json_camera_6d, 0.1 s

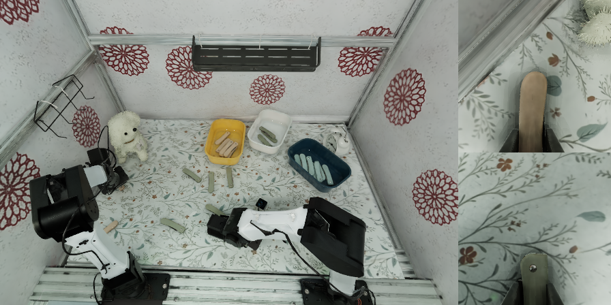R 83 275 779, 31 23 92, 82 42 -38, 24. L -460 122 909, -23 22 95, 78 -55 31, 22. Camera 792, -1 -63 -77
{"right": {"position": [0.083, 0.275, 0.779], "rotation": [0.475, -0.878, 0.063, 0.824, 0.419, -0.381], "gripper": 0.024}, "left": {"position": [-0.460, 0.122, 0.909], "rotation": [-0.589, -0.807, 0.042, 0.775, -0.549, 0.313], "gripper": 0.022}}

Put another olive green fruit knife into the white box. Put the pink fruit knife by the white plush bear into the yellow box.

{"right": {"position": [0.082, 0.240, 0.759], "rotation": [0.429, -0.901, 0.069, 0.856, 0.381, -0.348], "gripper": 0.000}, "left": {"position": [-0.456, 0.101, 0.871], "rotation": [-0.552, -0.830, 0.073, 0.808, -0.512, 0.293], "gripper": 0.000}}
